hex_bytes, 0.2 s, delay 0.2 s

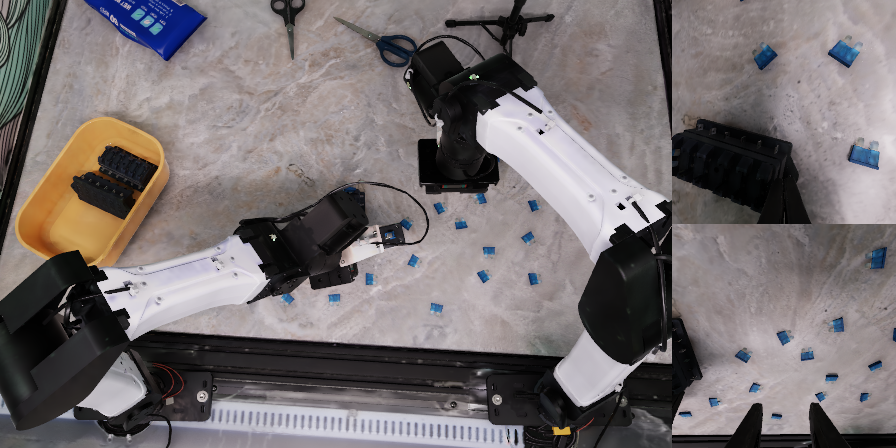R 142 735 293, 4 100 -2, 100 -4 -1, 31. L -6 816 226, 37 87 31, 21 25 -95, 0. Camera 845, -3 95 31, 100 3 0

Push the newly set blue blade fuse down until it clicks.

800800800800800800A947E780D8257EB7E7812FFF
